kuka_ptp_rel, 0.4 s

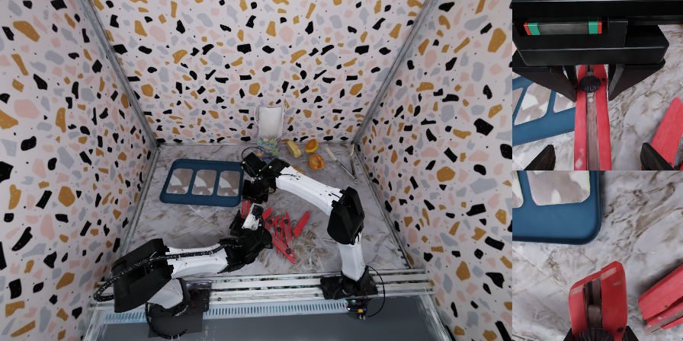R joints 44 118 107 -60 -10 57, 320 47 137, 12 35 -93, -18 -91 -37, 32. L joints -68 84 36 8 -58 -12, 254 57 136, 94 -6 -34, -19 -91 -37, 64. Camera -113 73 882, 61 -8 -79, -9 -100 3

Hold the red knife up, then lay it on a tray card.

R: PTP_REL {A1 0.01, A2 -0.02, A3 -0.17, A4 0.13, A5 0.00, A6 0.01}
R: GRIP(0.0)
L: PTP_REL {A1 0.00, A2 -0.13, A3 -0.01, A4 -0.17, A5 -0.01, A6 -0.01}
L: GRIP(63.3)
